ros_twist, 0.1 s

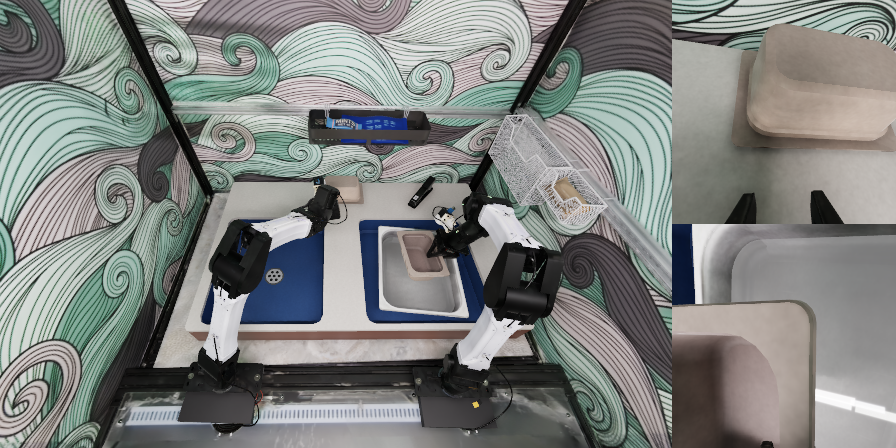R 333 -290 140, 5 43 -90, 3 -90 -43, 17. L 532 46 139, 82 -12 -55, 2 -97 23, 33. Camera -142 21 857, 63 -1 -77, 2 -100 2

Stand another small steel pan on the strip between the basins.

right_twist: {linear: {x: -0.007, y: 0.094, z: 0.041}, angular: {x: 0.03, y: 0.04, z: -0.40}}
right_gripper: {position: 0.000}
left_twist: {linear: {x: -0.035, y: 0.047, z: 0.018}, angular: {x: -0.46, y: -0.03, z: -0.15}}
left_gripper: {position: 0.023}
